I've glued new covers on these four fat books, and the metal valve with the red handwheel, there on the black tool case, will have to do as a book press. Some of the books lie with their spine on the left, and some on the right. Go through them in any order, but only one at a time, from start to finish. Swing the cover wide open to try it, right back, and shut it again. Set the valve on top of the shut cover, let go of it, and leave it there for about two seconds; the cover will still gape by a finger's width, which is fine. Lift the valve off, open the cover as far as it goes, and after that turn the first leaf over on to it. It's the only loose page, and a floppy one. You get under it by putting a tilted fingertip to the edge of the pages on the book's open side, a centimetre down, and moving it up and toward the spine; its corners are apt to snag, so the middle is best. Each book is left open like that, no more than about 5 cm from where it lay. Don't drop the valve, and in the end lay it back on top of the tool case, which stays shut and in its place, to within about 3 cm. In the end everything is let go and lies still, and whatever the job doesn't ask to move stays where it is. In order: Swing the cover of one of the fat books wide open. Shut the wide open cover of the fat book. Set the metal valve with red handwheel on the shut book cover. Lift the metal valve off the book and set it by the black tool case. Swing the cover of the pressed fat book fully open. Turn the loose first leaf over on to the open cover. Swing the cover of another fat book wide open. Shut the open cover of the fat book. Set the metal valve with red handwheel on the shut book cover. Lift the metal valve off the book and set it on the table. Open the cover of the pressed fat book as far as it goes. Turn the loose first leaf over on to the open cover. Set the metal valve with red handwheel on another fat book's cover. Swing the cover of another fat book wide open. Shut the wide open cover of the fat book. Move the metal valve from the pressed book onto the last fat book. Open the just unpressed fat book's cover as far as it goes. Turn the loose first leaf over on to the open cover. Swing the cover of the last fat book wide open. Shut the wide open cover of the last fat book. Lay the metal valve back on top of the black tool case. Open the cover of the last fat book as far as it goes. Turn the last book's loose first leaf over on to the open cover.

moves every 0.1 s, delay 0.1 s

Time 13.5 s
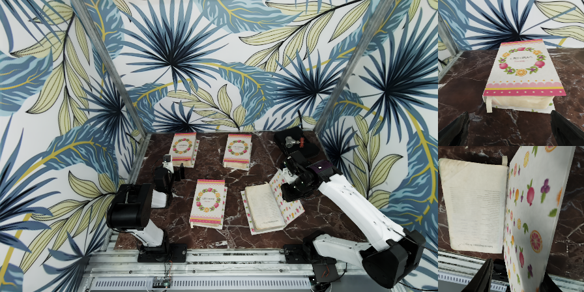C550 R567676330497599515596499527044 L435694387498532595600503501093

R480494509515508485500
R477498509517508485489
R475499509518507486489
R474500510521506486493
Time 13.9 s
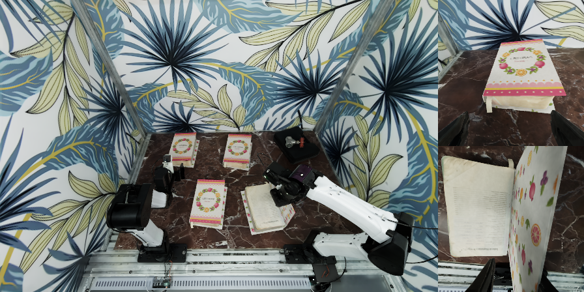C550 R559677328512596523594482527036 L435694387498532595600503501093

R474501511523505486500
R474503511525503486500
R474504511526501486500
R474506510527499485500
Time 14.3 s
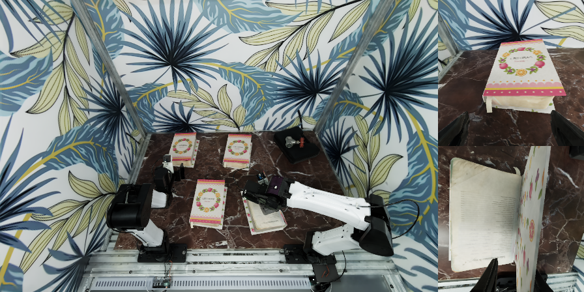C550 R551681326527589537589462526033 L435694387498532595600503501093

R474509509528497485500
R475512509528495485500
R476513509528492486500
R478514509526491488494
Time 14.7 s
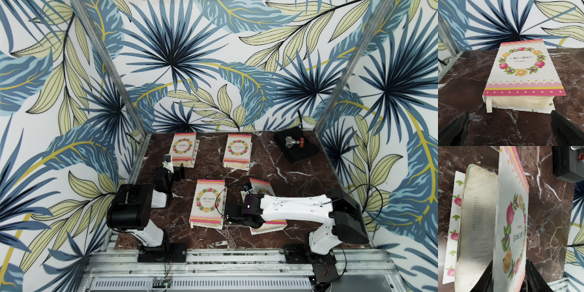C550 R543687325539574555579443522033 L435694387498532595600503501093

R478516508524491489494
R477517507521491492495
R475518506519491493500
R476512505515493497500
